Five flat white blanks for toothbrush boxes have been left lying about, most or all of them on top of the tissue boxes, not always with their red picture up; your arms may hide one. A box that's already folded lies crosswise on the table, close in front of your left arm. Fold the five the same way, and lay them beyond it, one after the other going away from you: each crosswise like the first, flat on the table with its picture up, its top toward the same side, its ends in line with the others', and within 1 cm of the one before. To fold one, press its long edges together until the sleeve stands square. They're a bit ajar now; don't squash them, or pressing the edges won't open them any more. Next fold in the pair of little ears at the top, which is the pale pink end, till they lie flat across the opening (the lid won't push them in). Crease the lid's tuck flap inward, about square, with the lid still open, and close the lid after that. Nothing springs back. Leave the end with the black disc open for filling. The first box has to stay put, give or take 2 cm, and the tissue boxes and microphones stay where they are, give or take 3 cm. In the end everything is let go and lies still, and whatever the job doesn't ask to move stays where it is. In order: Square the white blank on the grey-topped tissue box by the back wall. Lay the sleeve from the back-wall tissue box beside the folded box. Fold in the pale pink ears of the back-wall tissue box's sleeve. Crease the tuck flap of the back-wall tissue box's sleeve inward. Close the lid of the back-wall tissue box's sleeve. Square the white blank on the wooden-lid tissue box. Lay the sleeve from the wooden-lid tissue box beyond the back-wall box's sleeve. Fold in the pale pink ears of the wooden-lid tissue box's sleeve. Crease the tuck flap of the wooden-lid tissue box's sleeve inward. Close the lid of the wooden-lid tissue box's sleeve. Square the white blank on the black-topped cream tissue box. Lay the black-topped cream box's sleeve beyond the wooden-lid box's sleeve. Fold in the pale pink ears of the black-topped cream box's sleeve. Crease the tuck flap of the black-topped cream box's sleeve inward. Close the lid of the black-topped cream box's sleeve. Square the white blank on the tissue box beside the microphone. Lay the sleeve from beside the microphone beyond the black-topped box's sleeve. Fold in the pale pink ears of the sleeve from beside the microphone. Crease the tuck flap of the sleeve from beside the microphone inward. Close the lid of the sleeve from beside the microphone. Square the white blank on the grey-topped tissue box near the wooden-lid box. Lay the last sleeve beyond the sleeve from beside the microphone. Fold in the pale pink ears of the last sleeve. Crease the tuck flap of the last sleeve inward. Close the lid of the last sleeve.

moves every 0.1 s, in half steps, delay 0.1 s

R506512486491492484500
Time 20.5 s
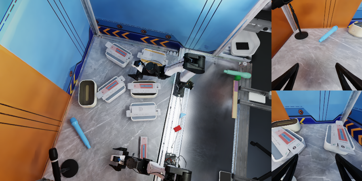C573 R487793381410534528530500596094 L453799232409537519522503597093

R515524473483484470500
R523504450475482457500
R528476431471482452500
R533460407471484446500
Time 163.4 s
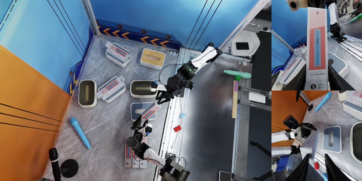C573 R528757312442562447486556581040 L508779292533509594581548467048

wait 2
R513496509501500498500
R525490520503500495500
R545474531503496495500
R563458542505492494500
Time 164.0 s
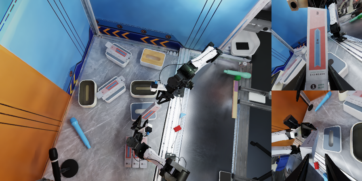C573 R531757314444564447486555582040 L508778292533509594581548467048

R553444547506482505522 L488510495491486498490
R541444546510474512522 L476522490481470499490
R494480556527470515534 L463534465468456497490
R457504559541466519523 L457544438460450497490
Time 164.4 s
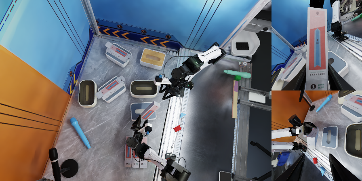C573 R533749322442561446478552582072 L507778291525513596583547471048

R417530566548468515521 L445558406448448493490
R400540565550468512510 L439574387440448487490
R391540562545470510506 L436578375434452482490
R386534559541470511500 L439572370432458481490
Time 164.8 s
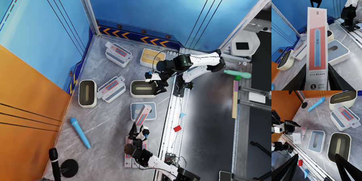C573 R515759335447574459473531591093 L495783277499534594589542486048

R383528556536470514500 L441570365431464477490
R377524557534470515500 L449572363429470473490
R374528554531468514500 L455580361427474463490
R374534552530466510500 L460582359427478459490
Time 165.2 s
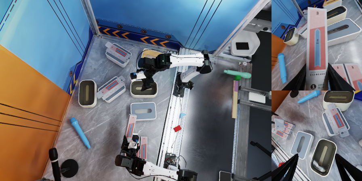C573 R495769345452581466462515591093 L479788257484561578594533494048

R376540552527466507500 L465576362428484455490
R377544551526466505500 L468572365431486451490
R390544545522468504500 L480568385439492449490
R406546540520472503500 L492564402447496449490
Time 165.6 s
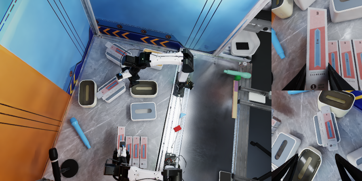C573 R472781355458585469447504584093 L464798237490586551599513497048

R434542530515476502500 L509558431459500452490
R451538525511480501500 L519554451468500455490
R473530514508488498500 L529542471478502463490
R484522509503494497500 L530534483487502469490
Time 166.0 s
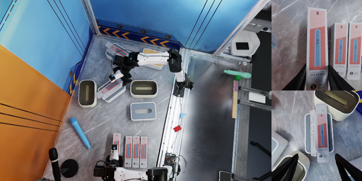C573 R465789358462587470439500579093 L461805231503592538600498497048

R493508504 L532520488491502476490
R497498503 L531512491494502481490
R497494503 L531508491495502485490
R499494502 L529508491495502485490
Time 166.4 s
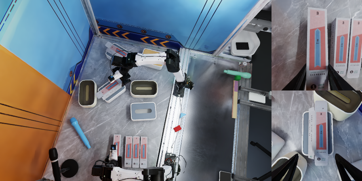C573 R464790358462587470438500579093 L461807231506593537600495497048

R499494502 L529508493495502485490
R499494502 L529508493495502485490
R501496502 L525506495496500487490
R504502501 L519504494498500492490
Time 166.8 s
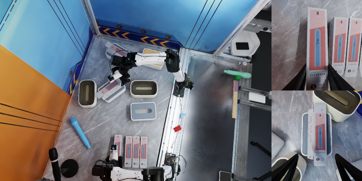C573 R463789359460587470438499579093 L464807230510593536600491497048

R508504500 L512502497
R506504500 L506502498
R504502499 L504502501
L504502501
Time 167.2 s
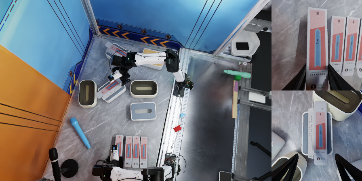C573 R464790359463588470438501579093 L465807230511593535599489497048

L504502501
hold
hold
hold
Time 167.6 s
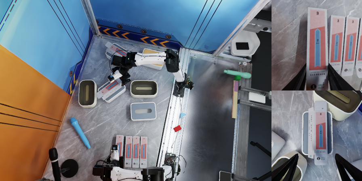C573 R464790359463588470438501579093 L466808230512593535599488497048

L496496501
L496496501
L496496501
R492504500503500503500 L498504501
R485508500506502505500 L500512500
R483520499506502505500 L506516498
R484532501504502505500 L510514499
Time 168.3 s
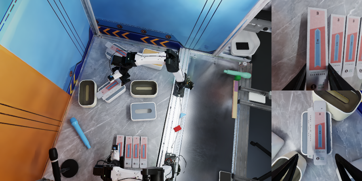C573 R463790359461588472439498579093 L467810230513593535599487497048

R491544497 L508508500
R496552493 L508502500
R498548492 L508502498
R496542493 L510502497
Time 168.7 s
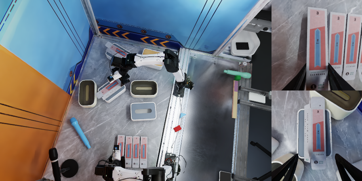C573 R462795360461588473439498579093 L468811230511593535599490496048

R498534494 L508500498
R500532494500500500500 L508500500
R500524494 L508500500
R500518494 L508500498
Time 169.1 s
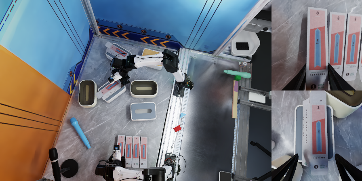C573 R462799360460588473439497580093 L468811230511593536599490496048

R502516493 L508500498
R502514493 L506500498
R504516493 L504500499
R505512494 L503500497
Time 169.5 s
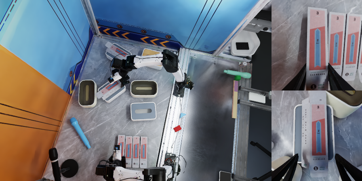C573 R462800359460588473439497579093 L468811230511593536599490496048

R501508498 L503500497
hold
hold
hold
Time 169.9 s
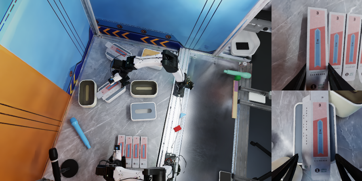C573 R462801359460588473439497579093 L468811230511593536599490496048

hold
hold
hold
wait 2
R499506498 L500500500499500498514
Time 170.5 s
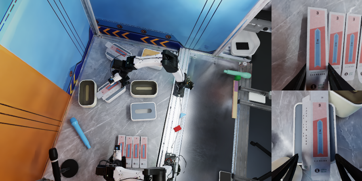C573 R462801359460588473439497579093 L469811230511593535599489496048

R499512496503498503500
R502518493502498501493 L498500501500500500506
R504522493502498501493 L493500504
R500510494 L492498507
